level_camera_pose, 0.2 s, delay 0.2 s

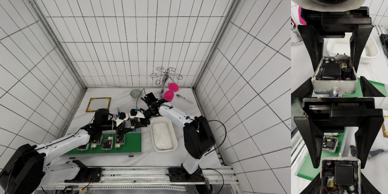R -69 635 318, -77 60 -22, -26 2 97, 59. L -102 635 307, 89 39 23, 26 -1 -97, 73. Camera 800, 0 76 65, 100 0 0
R483659330423560478474502597059 L475659327589539523526499403073

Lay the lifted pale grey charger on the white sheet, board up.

R483659330423560478474502597045 L475658328589539523525500403067
